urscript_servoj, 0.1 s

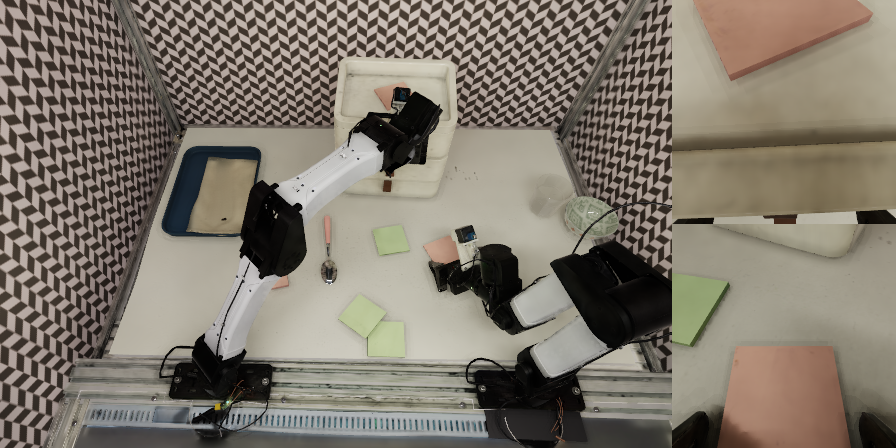R joints 21 88 7 49 -2 -2, 288 -187 13, 77 34 -54, 40 -92 0, 93. L joints -46 130 129 -48 -30 -28, 473 -46 203, 75 -5 -66, -9 -100 -2, 85. Camera -198 47 859, 57 4 -82, 3 -100 -2
servoj([0.3708, 1.5332, 0.1143, 0.8601, -0.0430, -0.0268]) # right
rq_move(2) # right
servoj([-0.7945, 2.2694, 2.2599, -0.8348, -0.5222, -0.4881]) # left
rq_move(23) # left

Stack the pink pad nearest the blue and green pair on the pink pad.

servoj([0.3730, 1.5314, 0.1162, 0.8454, -0.0410, -0.0265]) # right
rq_move(0) # right
servoj([-0.7934, 2.2804, 2.2768, -0.8251, -0.5358, -0.4948]) # left
rq_move(24) # left
